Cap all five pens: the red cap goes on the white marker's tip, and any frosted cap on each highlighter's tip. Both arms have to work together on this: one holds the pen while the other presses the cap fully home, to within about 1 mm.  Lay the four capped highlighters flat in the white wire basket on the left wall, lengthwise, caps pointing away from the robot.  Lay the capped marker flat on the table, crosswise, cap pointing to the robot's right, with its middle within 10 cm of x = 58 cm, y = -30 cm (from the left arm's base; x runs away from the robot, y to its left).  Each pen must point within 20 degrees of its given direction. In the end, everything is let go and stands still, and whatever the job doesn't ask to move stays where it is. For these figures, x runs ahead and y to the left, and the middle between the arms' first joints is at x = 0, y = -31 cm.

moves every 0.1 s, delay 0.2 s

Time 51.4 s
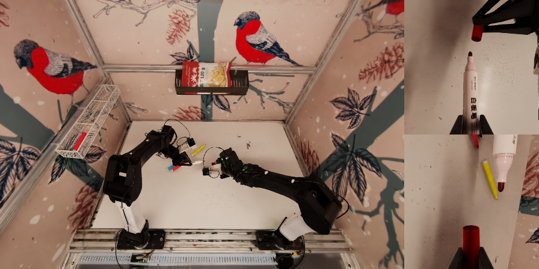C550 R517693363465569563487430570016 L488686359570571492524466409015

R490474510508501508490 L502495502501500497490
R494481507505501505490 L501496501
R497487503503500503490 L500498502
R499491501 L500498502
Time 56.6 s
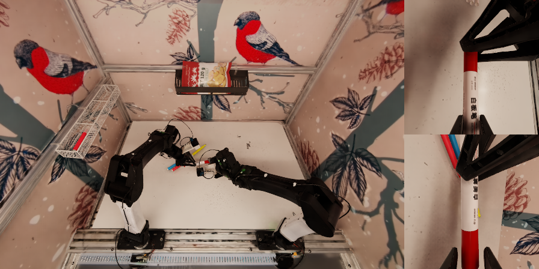C550 R508683361453559566490423563027 L492683357573567489517466408015

R543514489492499495500 L505510536512502503490
R544523487487498493500 L508518542513501504490
R544530485483497492500 L508523545513501505490
R546534485480497492500 L510523546514501506490
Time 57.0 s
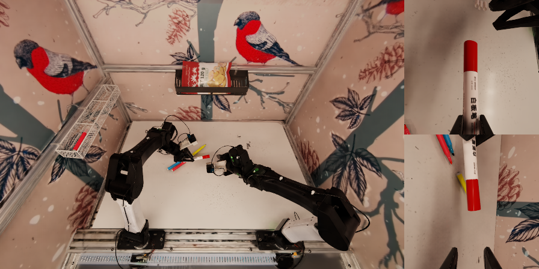C550 R519677361454558567494422562027 L491682365574567495517473405015

R534532483482496493500 L508518536512500505490
R532531481482495494500 L508517536512500505490
R534529481481495494500 L508517539512500505490
R539528482480495495500 L510519547514500505490
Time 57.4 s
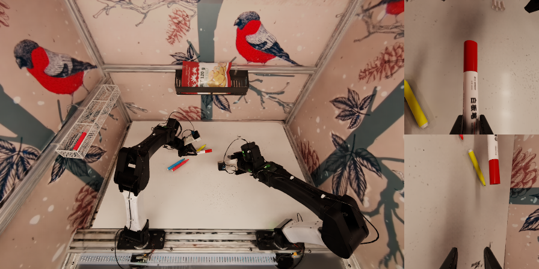C550 R533681361457567561492430571027 L494687376573568501517484403015

R532523484483496495500 L507519538511499505490
R529519483484495496500 L507519537512499505490
R529519483482495497500 L508518540513499505490
R537522483480496497500 L511518548515500505490
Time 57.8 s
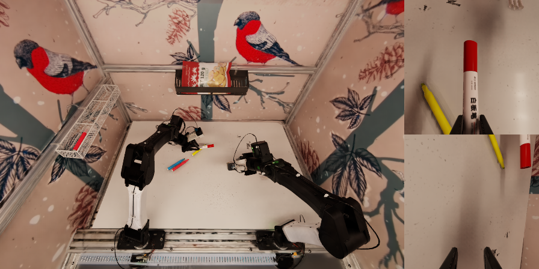C550 R544686360461576552491441580027 L498690387573568508516494402015

R530522484482496497500 L508517539513500505490
R527525480480495497500 L508518538513499505490
R529526478479494498500 L508518540513499505490
R535525479477495498500 L511518549516499505490
